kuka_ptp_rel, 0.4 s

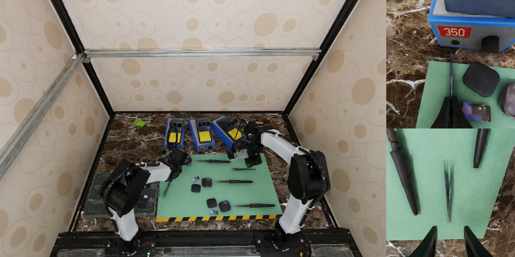R joints 14 106 80 -64 1 -77, 333 -230 76, 1 -1 -100, 100 0 1, 35. L joints -32 102 48 -6 -30 -30, 364 167 18, 62 18 -76, 13 -98 -12, 3. Camera -118 64 898, 63 -2 -77, -2 -100 1

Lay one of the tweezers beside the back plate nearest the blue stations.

R: PTP_REL {A1 0.01, A2 -0.03, A3 0.02, A4 -0.01, A5 0.24, A6 -0.04}
R: GRIP(35.4)
L: PTP_REL {A1 -0.07, A2 0.17, A3 0.18, A4 -0.08, A5 -0.23, A6 -0.24}
L: GRIP(0.0)
